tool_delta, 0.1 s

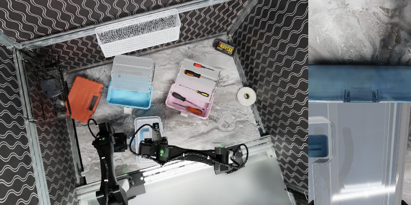R 3 1118 -18, -14 95 27, 99 12 8, 78. L -150 1140 -25, 44 90 3, -7 0 100, 31. Camera 1246, 0 98 17, 100 0 0

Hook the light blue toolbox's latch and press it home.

R500500500500500500494 L500500500500500500490
